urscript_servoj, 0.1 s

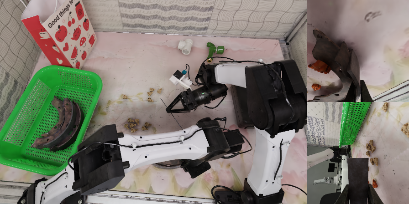R joints 13 123 74 -59 -73 -35, 288 -71 84, -31 91 -28, 32 -17 -93, 26. L joints -75 138 117 -77 -1 -14, 116 -115 35, -4 12 -99, -88 -48 -3, 7. Camera -3 -23 711, 45 2 -89, 1 -100 -2
servoj([0.2248, 2.1491, 1.2893, -1.0381, -1.2751, -0.6077]) # right
rq_move(181) # right
servoj([-1.3016, 2.4125, 2.0407, -1.3407, -0.0186, -0.2445]) # left
rq_move(236) # left

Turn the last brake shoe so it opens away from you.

servoj([0.2215, 2.2129, 1.3278, -1.1533, -1.2790, -0.7318]) # right
rq_move(255) # right
servoj([-1.3198, 2.4126, 2.0249, -1.3455, 0.0088, -0.2243]) # left
rq_move(255) # left
